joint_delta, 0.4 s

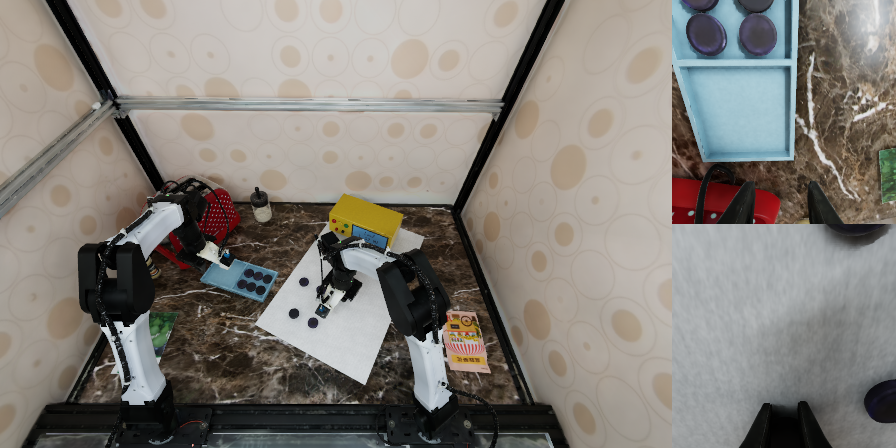R joints 31 119 82 -51 0 -116, 331 -104 17, 2 2 -100, 55 84 3, 20. L joints 1 119 100 -72 0 109, 393 304 95, -2 0 -100, -95 32 2, 35. Camera -115 -70 845, 67 -2 -74, -1 -100 2

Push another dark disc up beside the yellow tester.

R392614683412501502499 L500500500500500500501
